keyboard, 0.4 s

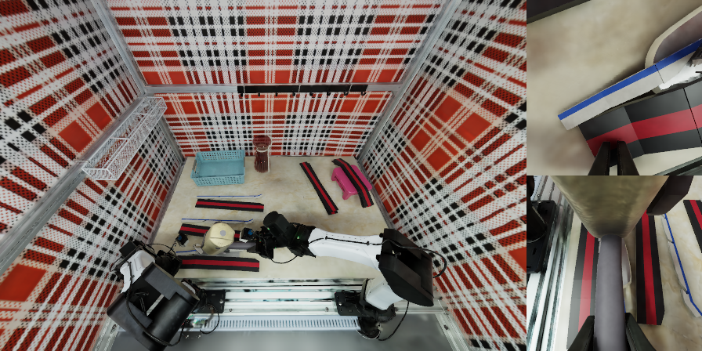R -53 691 214, -77 64 2, 3 1 100, 24. L -355 778 173, 11 96 25, 90 1 -43, 6. Camera 798, 0 77 64, 100 0 0

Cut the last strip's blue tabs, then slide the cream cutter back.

R> x24 L> a6 r27 w12 i2 e4 z25
